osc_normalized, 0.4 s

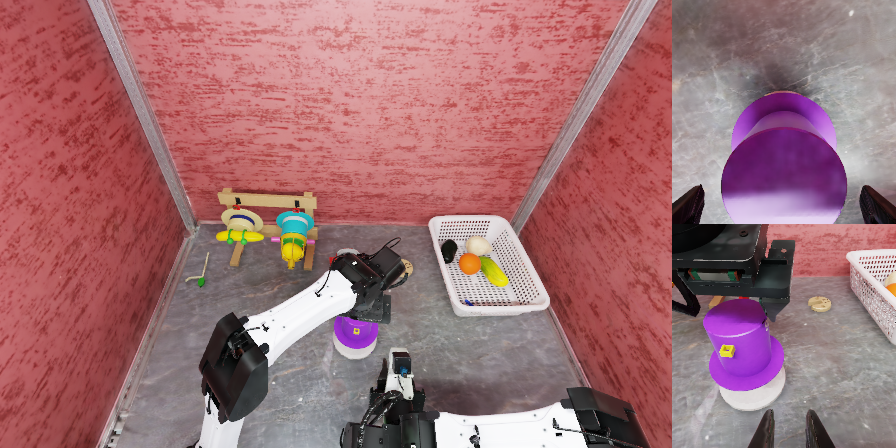R 182 -52 170, 95 -1 -31, -1 -100 1, 16. L 316 12 162, 33 -3 -94, -11 -99 0, 91. Camera -97 72 888, 69 0 -72, 1 -100 2

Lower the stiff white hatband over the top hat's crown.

[0.000, 0.000, 0.000, 0.000, 0.000, 0.000, 0.65, -0.201, 0.225, 0.124, -0.070, -0.128, -0.098, -1.00]
